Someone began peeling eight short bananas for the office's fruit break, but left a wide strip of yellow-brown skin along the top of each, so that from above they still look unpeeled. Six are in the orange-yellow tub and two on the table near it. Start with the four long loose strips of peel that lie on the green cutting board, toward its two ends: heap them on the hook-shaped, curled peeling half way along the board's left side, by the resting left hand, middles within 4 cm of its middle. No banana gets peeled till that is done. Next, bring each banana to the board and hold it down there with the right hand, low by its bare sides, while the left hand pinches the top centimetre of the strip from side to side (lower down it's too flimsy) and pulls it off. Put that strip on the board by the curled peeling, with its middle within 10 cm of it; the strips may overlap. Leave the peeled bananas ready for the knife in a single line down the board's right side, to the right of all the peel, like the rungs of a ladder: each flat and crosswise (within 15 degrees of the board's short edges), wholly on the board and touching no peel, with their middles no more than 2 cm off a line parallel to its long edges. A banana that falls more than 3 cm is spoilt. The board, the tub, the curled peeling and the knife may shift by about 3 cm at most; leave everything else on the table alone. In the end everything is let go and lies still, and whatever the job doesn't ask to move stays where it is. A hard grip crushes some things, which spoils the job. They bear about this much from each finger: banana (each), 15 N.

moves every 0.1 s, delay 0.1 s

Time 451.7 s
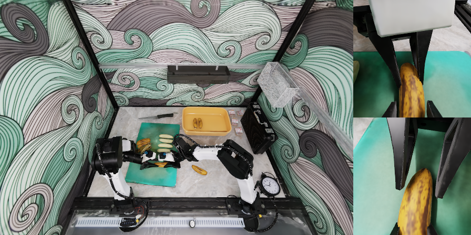C549 R484716339425565486483502599025 L476711340591542496494503400029

R501502500 L501504500498500500495
R502502500 L501504499498500500495
R501502500 L500504498497500500495
R501502500 L500504498497500499495
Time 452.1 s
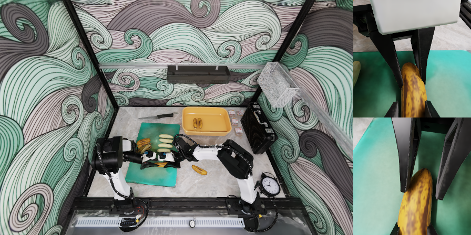C549 R484716339425565486483502599025 L476711340591542497494504400025

R501502500 L500503498497500500495
R501502500 L500502499498500500495
R501502500 L500500500499500500495
R501502500 L500500500500500500495
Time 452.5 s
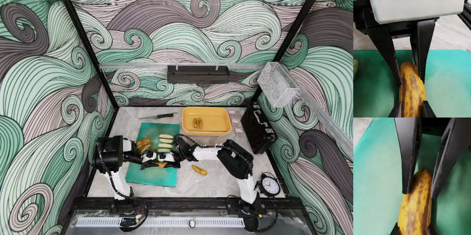C549 R484716339425565486483502599025 L476712340591542496494502400018

R501502500 L500500500500500500495
R501502500 L499500500500500500495
R501502500 L499500500500500500495
R502502500 L499500500500500500495
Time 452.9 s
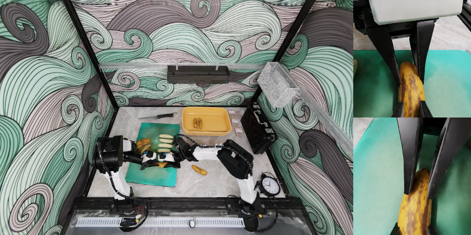C549 R484716339425565486483502599025 L476712340591542495494502400015

R501502500 L500500501500500500495
R501502500 L500500501500500500508
R501502500
R501502500
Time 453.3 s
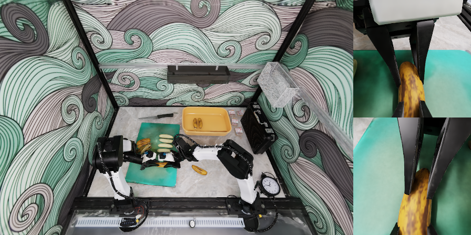C549 R484716339425565486483502599025 L476712340591542495494501400014

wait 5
R501502500 L499497500
R501502500 L499493500
R501502499 L499490500
R501502499 L499488500
R501502499 L496484500
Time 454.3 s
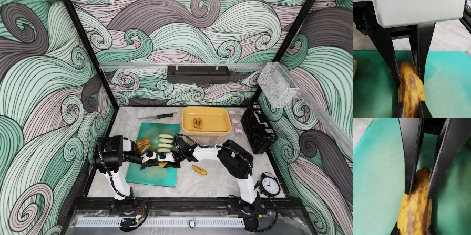C549 R484716339425565486483502599025 L476711340591541495494500400014

R501502500 L493481499
R501502499 L488481499502493503500
R501502499 L484483496502487506500
R501495499 L481486494501483508500
